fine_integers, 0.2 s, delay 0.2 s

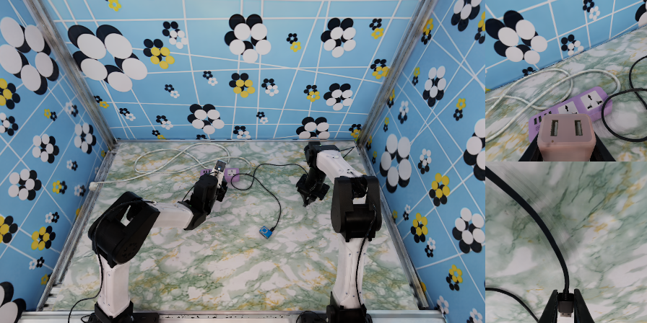R 401 -277 47, -5 4 -100, -57 -82 0, 14. L 469 61 100, 92 -15 -36, -26 -92 -28, 41. Camera -123 -45 893, 64 1 -77, 1 -100 -1
40090,-27671,4652,-29807,9319,982,1420,46902,6067,9997,-24555,5830,-17310,4115

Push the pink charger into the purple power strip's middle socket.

40090,-27671,4652,-29807,9319,982,0,52075,6250,13638,-23706,-239,-20286,0
